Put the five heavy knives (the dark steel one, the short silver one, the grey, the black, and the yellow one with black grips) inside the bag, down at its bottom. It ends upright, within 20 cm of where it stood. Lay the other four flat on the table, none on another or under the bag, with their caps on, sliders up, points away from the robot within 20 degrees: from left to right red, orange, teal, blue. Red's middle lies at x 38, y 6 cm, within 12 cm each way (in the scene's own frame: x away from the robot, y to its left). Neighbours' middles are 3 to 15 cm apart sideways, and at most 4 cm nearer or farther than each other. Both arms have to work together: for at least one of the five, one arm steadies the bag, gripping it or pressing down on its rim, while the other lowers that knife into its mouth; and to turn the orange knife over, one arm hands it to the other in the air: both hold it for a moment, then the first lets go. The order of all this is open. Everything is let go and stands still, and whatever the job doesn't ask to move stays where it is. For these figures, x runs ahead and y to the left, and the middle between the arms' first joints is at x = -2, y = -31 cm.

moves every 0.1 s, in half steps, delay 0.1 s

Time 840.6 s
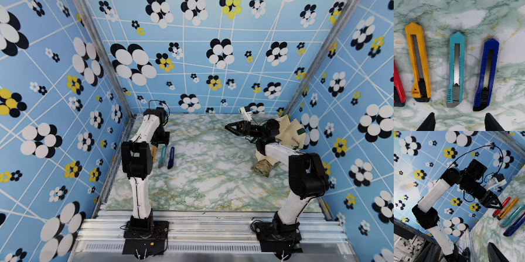C550 R535647374401490511498584555051 L448697377498600498600502502049

L478466474502508496500
L490468485505506497500
L495466493509506496500
L499466496509504496500
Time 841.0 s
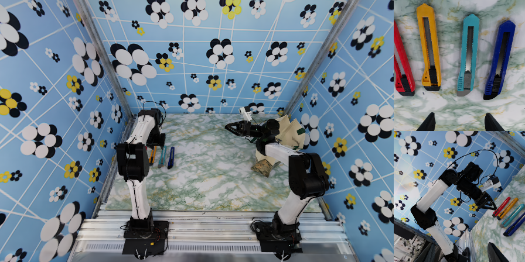C550 R535647374401490511498584555051 L444696373498600494600502501049

L498466497509502496500
L498466501509502496500
L498470501509502496500
L500480500506502498500
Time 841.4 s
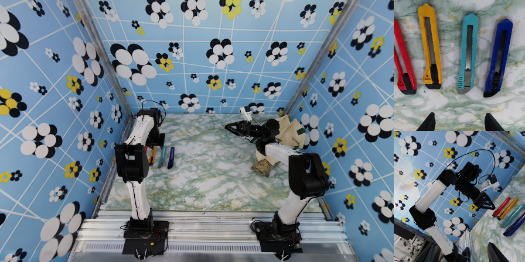C550 R535647374401490511498584555051 L444693372499600497600501500049

L501490502
hold
hold
hold
